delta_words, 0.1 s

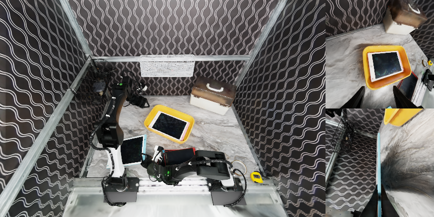R -130 795 280, -65 26 71, 38 93 1, 5. L -125 655 566, 54 81 23, 75 -34 -57, 61. Camera 897, -1 77 63, 100 1 0

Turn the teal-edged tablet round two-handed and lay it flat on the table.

R left 18 down 7 near 3 tipnear 1 cw 1 tipleft 4 close 5 L down 10 near 15 tipnear 5 cw 1 close 2
